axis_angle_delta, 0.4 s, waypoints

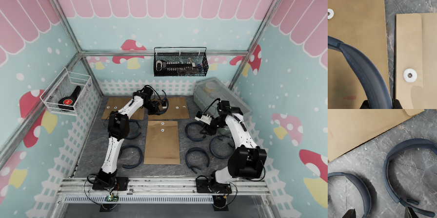R 283 -244 181, 13 47 -87, 89 -44 -10, 47. L 474 42 91, 10 -56 -82, -100 -4 -9, 21. Camera -151 -6 914, 63 1 -78, 2 -100 1

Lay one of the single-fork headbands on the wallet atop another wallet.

right position: -4.5 -2.0 -2.3; rotation: 0.18 0.17 0.97 12.7; gripper: 4.7
left position: 1.7 0.8 -4.4; rotation: -0.05 0.75 0.66 6.5; gripper: 0.0
